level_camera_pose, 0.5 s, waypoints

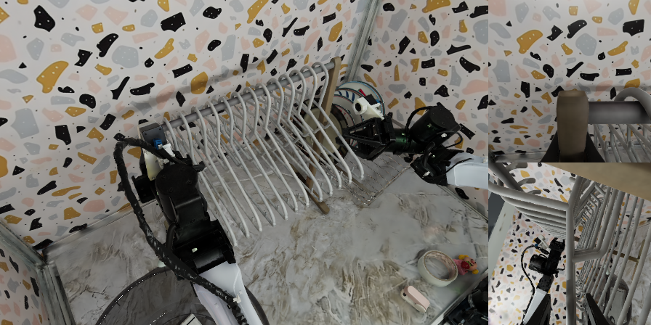R 231 525 515, -99 -14 -5, -15 96 25, 33. L -172 454 410, -50 1 86, 86 1 50, 17. Camera 870, 1 77 64, 100 -1 0
R558631379401486495485596525033 L457614352450501586586501550017

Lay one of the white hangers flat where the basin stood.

R557631379401486495485596525012 L457614352450501586586501550000
